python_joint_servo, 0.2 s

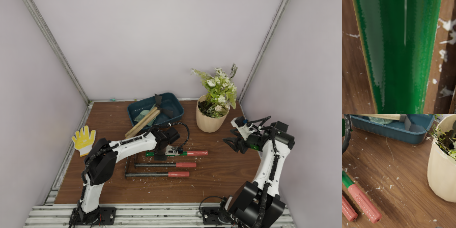R joints -36 74 71 -75 -58 -75, 273 -326 255, 60 62 -51, 72 -70 0, 59. L joints -52 120 93 -57 -11 39, 287 -2 48, 21 5 -98, -98 0 -21, 22. Camera -127 -70 883, 65 1 -76, 0 -100 -1
right.servo_j([-0.628, 1.290, 1.240, -1.311, -1.020, -1.317])
right.gripper.move(0.059)
left.servo_j([-0.904, 2.097, 1.626, -1.003, -0.198, 0.674])
left.gripper.move(0.022)

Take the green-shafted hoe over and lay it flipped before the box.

right.gripper.move(0.060)
left.servo_j([-0.896, 2.129, 1.594, -1.011, -0.262, 0.668])
left.gripper.move(0.000)
